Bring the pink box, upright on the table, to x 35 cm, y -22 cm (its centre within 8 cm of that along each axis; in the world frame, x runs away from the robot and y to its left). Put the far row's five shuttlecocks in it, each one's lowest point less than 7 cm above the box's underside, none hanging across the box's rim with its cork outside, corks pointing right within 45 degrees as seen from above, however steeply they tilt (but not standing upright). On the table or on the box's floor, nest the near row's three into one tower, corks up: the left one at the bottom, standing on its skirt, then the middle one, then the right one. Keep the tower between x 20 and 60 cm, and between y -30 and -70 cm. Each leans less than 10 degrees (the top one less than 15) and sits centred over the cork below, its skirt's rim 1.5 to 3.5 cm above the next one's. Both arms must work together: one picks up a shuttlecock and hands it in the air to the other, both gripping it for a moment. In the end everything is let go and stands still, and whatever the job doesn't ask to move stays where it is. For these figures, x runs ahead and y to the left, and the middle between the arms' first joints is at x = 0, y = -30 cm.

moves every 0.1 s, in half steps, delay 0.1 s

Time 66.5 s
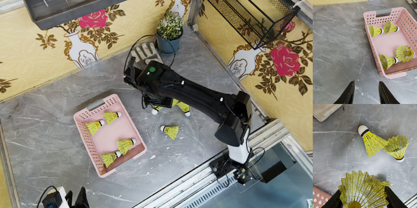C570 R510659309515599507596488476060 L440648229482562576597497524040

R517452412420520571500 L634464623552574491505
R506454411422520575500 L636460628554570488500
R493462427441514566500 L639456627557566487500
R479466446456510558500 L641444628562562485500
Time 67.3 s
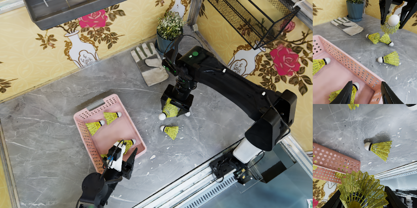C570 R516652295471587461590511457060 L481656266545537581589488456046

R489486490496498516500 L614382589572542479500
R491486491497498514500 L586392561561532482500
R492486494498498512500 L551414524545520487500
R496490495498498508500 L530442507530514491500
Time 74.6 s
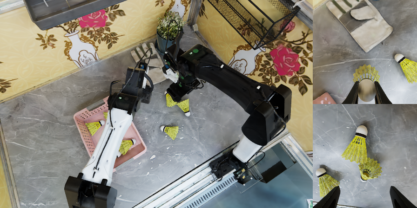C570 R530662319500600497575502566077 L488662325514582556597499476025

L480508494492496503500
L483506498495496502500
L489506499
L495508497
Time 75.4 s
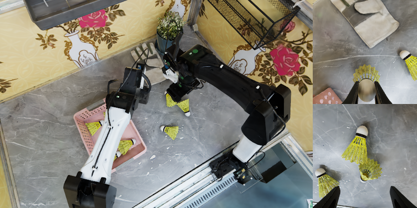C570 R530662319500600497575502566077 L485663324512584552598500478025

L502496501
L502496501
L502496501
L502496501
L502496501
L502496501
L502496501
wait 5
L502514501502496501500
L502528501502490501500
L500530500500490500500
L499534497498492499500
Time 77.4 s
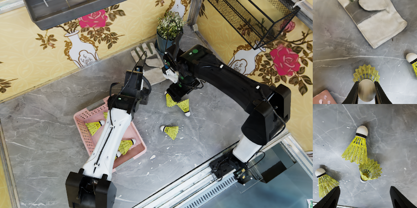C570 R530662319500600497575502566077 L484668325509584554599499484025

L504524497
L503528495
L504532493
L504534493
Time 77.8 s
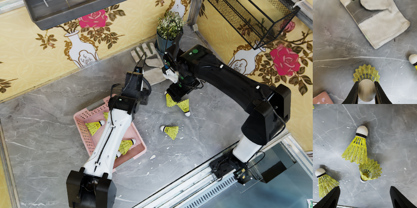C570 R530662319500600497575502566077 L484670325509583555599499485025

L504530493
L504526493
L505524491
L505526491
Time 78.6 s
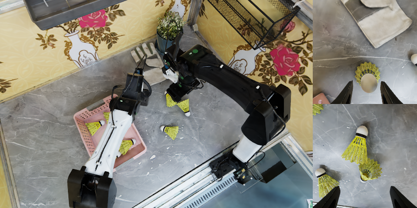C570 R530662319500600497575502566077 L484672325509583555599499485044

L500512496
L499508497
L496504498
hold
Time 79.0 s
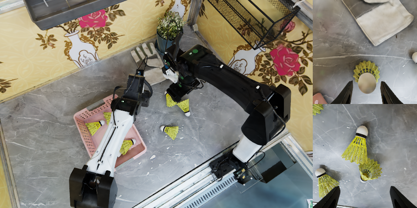C570 R530662319500600497575502566077 L485674324508584554599500485044

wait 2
L498482495
L498466490
L493428471502500501500
L484388453
R479504500 L466362419510498498500
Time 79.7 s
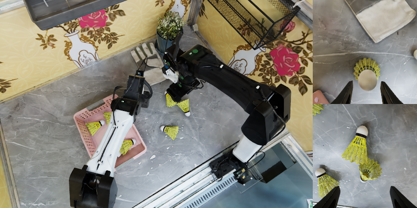C570 R530662319500600497575502566077 L484674322507586551599500485044

R460510504 L449348394515496497500
R443512506 L434364373518494496500
R435506509 L423380376522492496500
R455496508 L416404377522490496500
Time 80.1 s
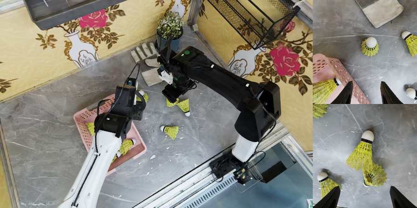C570 R525666319502600496574502567077 L477657303507585553599500487044

R477490506504504502500 L420414377522490498500
R492486503504504502500 L423426376523490499500
R494486503 L423438371523490499500
R495488502 L421452366521486500500
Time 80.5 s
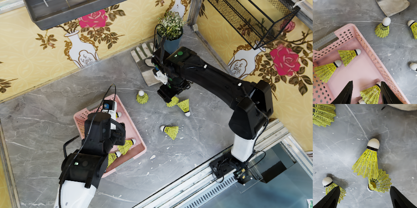C570 R521666319501600496574502567077 L463649280503581559600499495044

R495488502 L420460363521484500500
R495488502 L421472362518480500500
R496490500 L422484355514476503500
R498494499 L426500353512472504500
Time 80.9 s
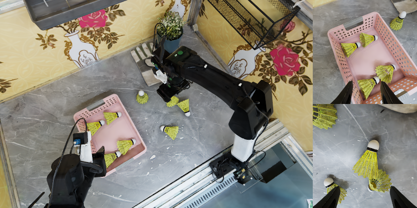C570 R520665320500600497575502566077 L449644258494574566600500509044

R502498496 L429512352510466503500
R504498497 L430522353505458503500
L433524356504454502500
L453520387502462501500
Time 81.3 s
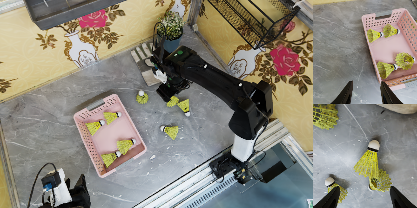C570 R520665320500600497575502566077 L435645234476568569594500533044

L471520417498472499500
L495516457496490498500
L506508480
L509502491
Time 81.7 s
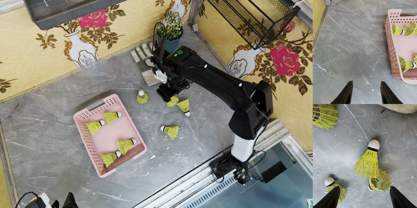C570 R520665320500600497575502566077 L428647222463568563587500550044

L509498496504506502500
L508496497504506502500
L508494497504506502500
L505494498
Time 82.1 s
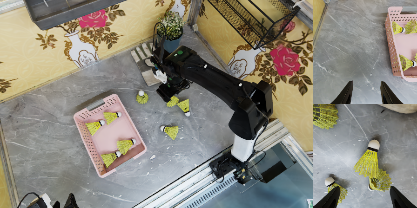C570 R520665320500600497575502566077 L429648221464568563587500549044

L503496499
L503496499
hold
hold
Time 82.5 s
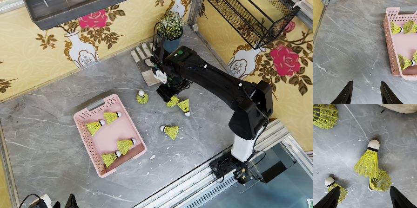C570 R520665320500600497575502566077 L429648221465568564588500548044

hold
hold
R494524508503496504500
R490548515507492508500
R490570515506492505500
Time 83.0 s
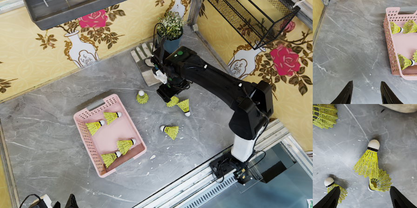C570 R521666319501600497575501567077 L429648221465568564588500548044

R490578515506492505500
R487566516506494505500
R491562513503496504500
R493552510
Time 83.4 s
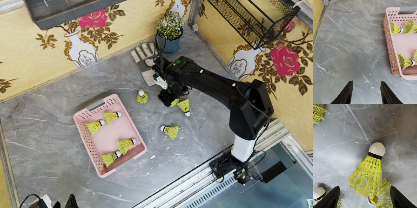C570 R522676319500600498573501568077 L429648221465568564588500548044

R496550507
R498542504498498499500
R498532504
R497526505496498498495
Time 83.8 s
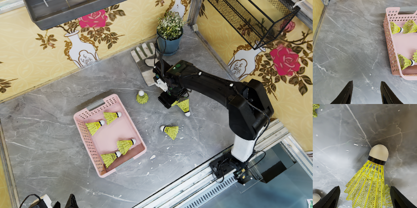C570 R522680319500600498573501568077 L429648221465568564588500548044

R498526504496498498495
R498524504495498497494
R498524504496498498494
R498524504496498498494
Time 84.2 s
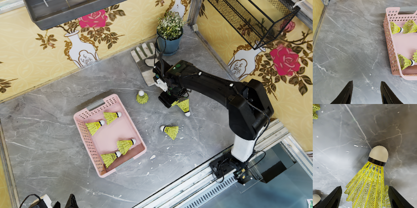C570 R522680319500600498573501568070 L429648221465568564588500548044

R496520503496498498494
R496512503498498499494
R496504503500500500494
R495496504501500503494
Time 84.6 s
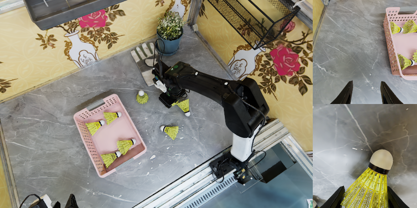C570 R522684319501600497572501569062 L429648221465568564588500548044

R495494504501500503494
R496494503501500503495
R496496503502500501495
R495480504502500501507
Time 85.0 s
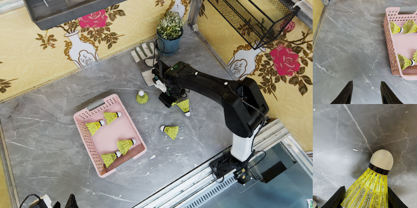C570 R521683319501600497572501569060 L429648221465568564588500548044

R494464511
R486416504
R487380491
R484378474494500495500
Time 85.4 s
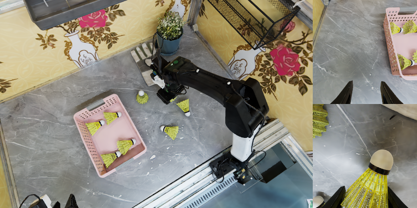C570 R518675323498600500572501569060 L429648221465568565588500548044

R486394454491502491500
R501442451488502489500
R515482458487504486500
R525508470487506486500
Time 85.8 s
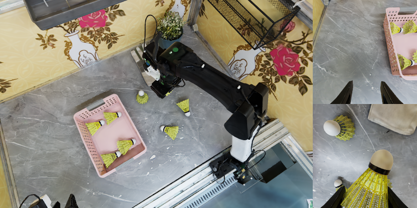C570 R512658321495600502570502572060 L429648221465568565588500548044

R519510481489506490500
R514510487493506492500
R512510490494506495500
R508508493496504495500
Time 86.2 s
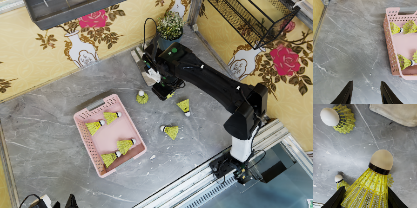C570 R514658318499600499571502571060 L429648221465568565588500548044

R507506495
R505506496
R504504497
R504504497
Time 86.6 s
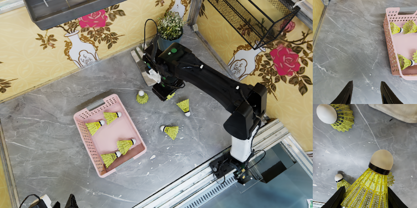C570 R514659318500600498572501570060 L429647221465568565588500548044

hold
hold
hold
hold
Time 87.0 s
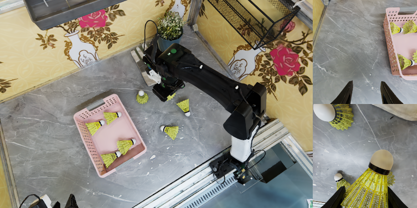C570 R515659317501600497572501570060 L429647221465568565588500548044

hold
R482494491504506502500
R466490482506510501500
R429482463512524507500
R392472443519532510500
R366464432523546517500
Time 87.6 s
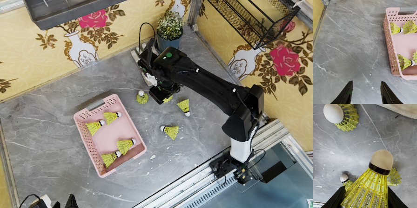C570 R509659313500600499575500566060 L429647221465568565588500548044

R356464434525556522500
R359472437524566528500
R362480441519572533500
R360486440515576540500
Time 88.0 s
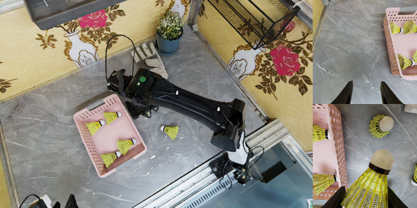C570 R487655298492599509587502549060 L429647221465568565588500548044

R350488442513578548500
R346492440508582558500
R341494441503582567500
R347504447495586570500
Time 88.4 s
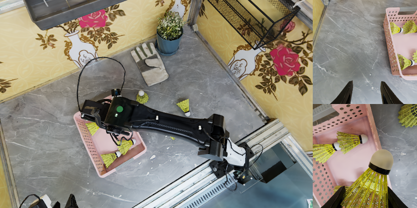C570 R466657284479596517597518519060 L429647221465568565588500548044

R350512455491588570500
R380542475489586555500
R410568491488582539500
R444582507491564525500
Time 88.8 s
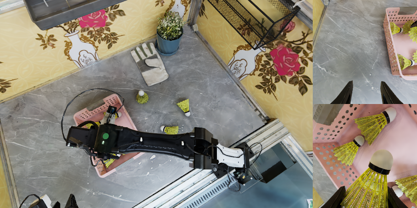C570 R449666273466591523590539482060 L429647221465568565588500548044

R461584514497546519500
R473556517502528517500
R476536515505516516500
R475510514508510515500
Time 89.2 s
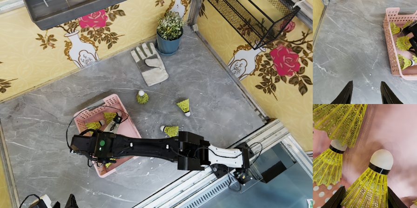C570 R446681272468591526583540461060 L429647221465568565588500548044

R476496512507506513500
R478490511508504511500
R483490511507504508500
R485492510507504508514
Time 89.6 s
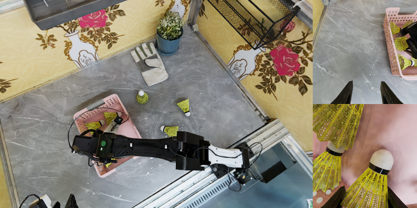C570 R445682273466590526581542459060 L429647221465568565588500548044

R485492510508504506511
R488494510506502505505
R492496507
R494496503
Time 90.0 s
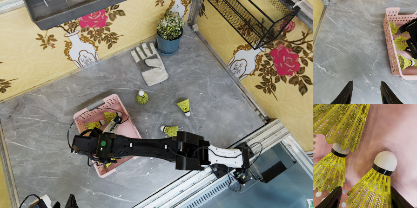C570 R443682274465589529580545459071 L429647221465568565588500548044

R496496500
R497496501
hold
R498496499
hold
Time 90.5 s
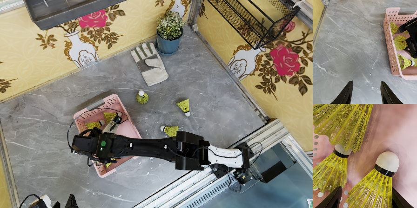C570 R443682274464588530579546459071 L429647221465568565588500548044

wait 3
R505482496
R508464493
R516420486500498500500
R527382483501496498500
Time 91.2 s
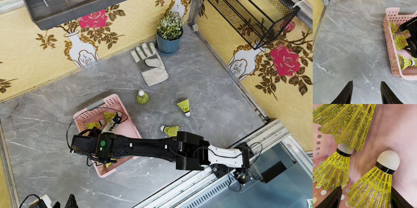C570 R443680274464588530579546459071 L429647221465568565588500548044

R542350479507474495500
R560330480515454490500
R601346492518424469495
R631372505520404449495
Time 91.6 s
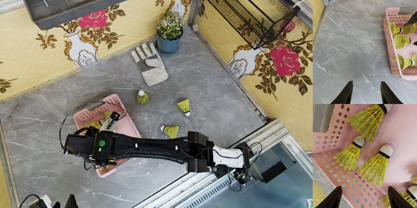C570 R447664273464588529584545470070 L429647221465568565588500548044

R660420514513390432494
R680456527508386421494
R694486527499384420494
R699504521491382423494
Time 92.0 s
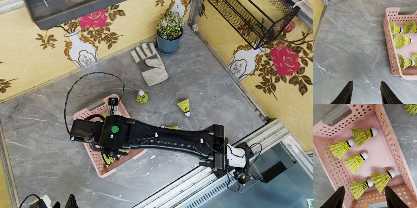C570 R466651278478595523597519517061 L429647221465568565588500548044

R691526510477380432494
R673538510466382439494
R655556507454388449494
R640568504446392456494
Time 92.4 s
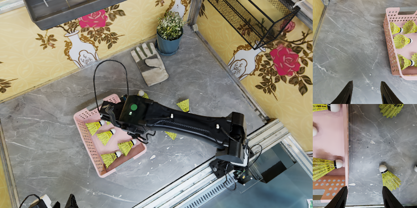C570 R494658284506599510577489563052 L429647221465568565588500548044

R611554495449414469494
R583532489455432483494
R546506481467456494494
R528496476476472499494
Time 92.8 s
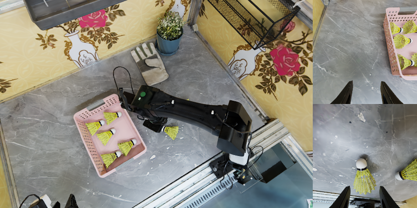C570 R509669289524597496546493588044 L429647221465568565588500548044

R517490475484484501500
R517488477487492500500
R518488478489496499500
R518488478489498499500
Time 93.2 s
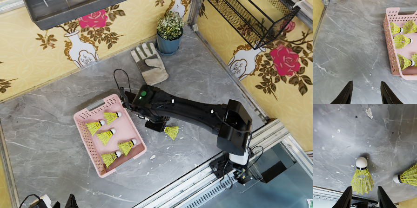C570 R510669288524597494539496592039 L429647221465568565588500548044

R516488482491498500500
R512486486493500501500
R506488492
R505494496
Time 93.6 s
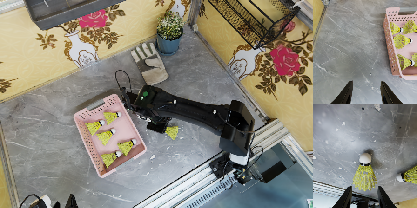C570 R512668286524597490537500593039 L429647221465568565588500548044

hold
hold
hold
hold
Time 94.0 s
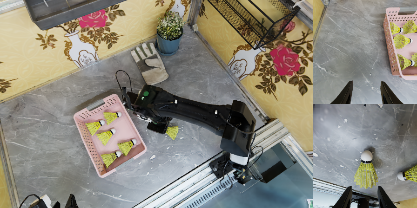C570 R512667285524596489538501593039 L429647221465568565588500548044

R488528510503502504500
R474556516505504507500
R476578515505504507500
R480590512503504506500
R489588508
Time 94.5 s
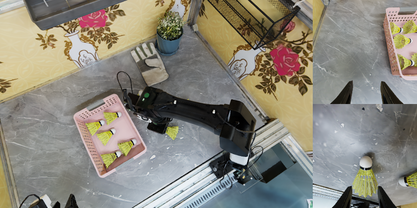C570 R512673286523597490538501593039 L429647221465568565588500548044

R493580505502504501500
R491564504503504499500
R492556503501504498500
R495542502
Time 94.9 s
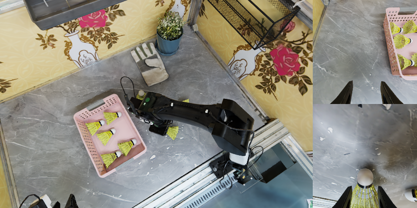C570 R513681286523597489538501592039 L429647221465568565588500548044

R498534499
R496526500
R495522502
R495520502
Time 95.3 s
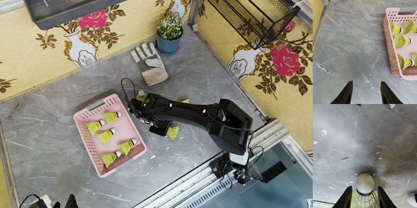C570 R513683286523597489538501592039 L429647221465568565588500548044

R495520502
R495520502501502498495
R496520500499502497495
R497516501499502497492
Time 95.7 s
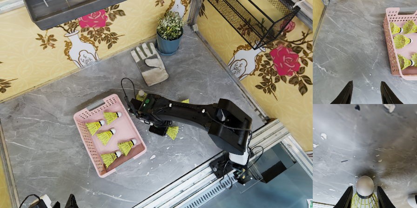C570 R513684286523597489539501592036 L429647221465568565588500548044

R498508499501500498492
R497500501500500500492
R497498501500500500492
R499498502500500500492
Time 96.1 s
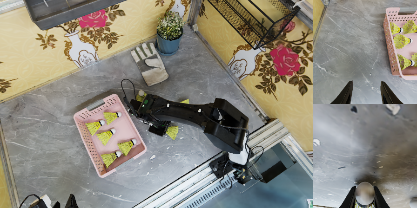C570 R513686286524596489540501592026 L429647221465568565588500548044

R498498499500500500492
R498498499500500500495
R498498499500500500506
R499476502
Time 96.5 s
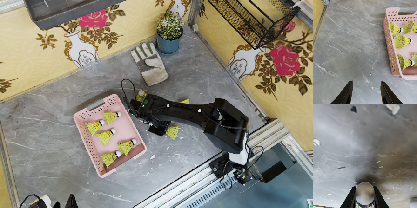C570 R513686286524596489540501592026 L429647221465568565588500548044

R499452502
R493398510503500506500
R491352518507498513500
R489344526510498519500
